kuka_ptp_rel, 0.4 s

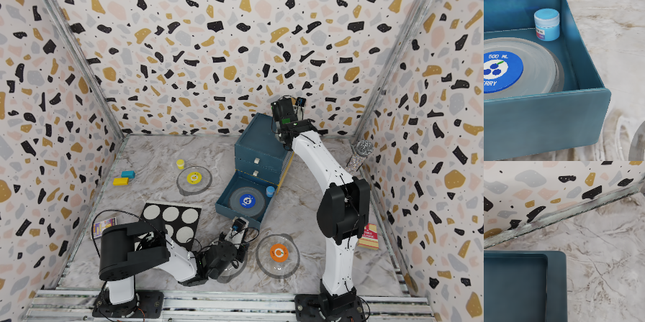R joints 19 115 111 -44 34 29, 524 -225 248, 71 -35 -61, -41 -91 4, 45. L joints -73 107 30 53 -35 -16, 218 -48 55, 78 -52 -34, -55 -84 2, 0. Camera -139 -43 866, 64 1 -77, 2 -100 0

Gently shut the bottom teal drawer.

R: PTP_REL {A1 -0.02, A2 -0.33, A3 -3.25, A4 2.64, A5 0.02, A6 0.19}
R: GRIP(43.9)
L: PTP_REL {A1 1.76, A2 1.18, A3 1.58, A4 -0.43, A5 1.40, A6 0.88}
